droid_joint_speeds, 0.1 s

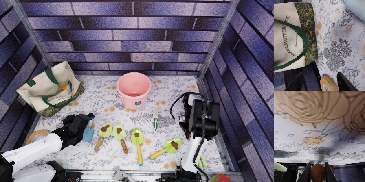R joints -12 114 72 -78 12 -21, 220 -386 29, -51 -11 -85, 21 -98 0, 22. L joints -32 65 28 -18 -52 39, 275 291 107, 72 48 -50, -38 -32 -87, 59. Camera -142 -85 881, 64 1 -77, 1 -100 0

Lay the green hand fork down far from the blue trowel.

[0.00, -0.02, -0.03, 0.02, 0.00, -0.01, 1.00, -0.04, 0.00, 0.01, -0.06, 0.00, 0.03, 0.36]
